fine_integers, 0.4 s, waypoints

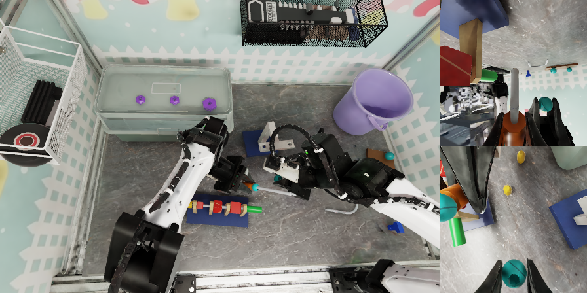R 286 -40 144, 20 45 -87, 94 -35 3, 25. L 266 51 147, -30 -75 -58, 90 -43 8, 18. Camera 127 179 750, 40 -8 -91, -4 -100 7
28594,-4010,14386,-23015,-16097,-6261,2510,26636,5132,14653,20476,12324,-9821,1784

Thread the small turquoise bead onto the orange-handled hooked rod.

23731,-6976,25983,-19874,-17918,-7739,0,26640,5142,14645,20476,12322,-9807,0
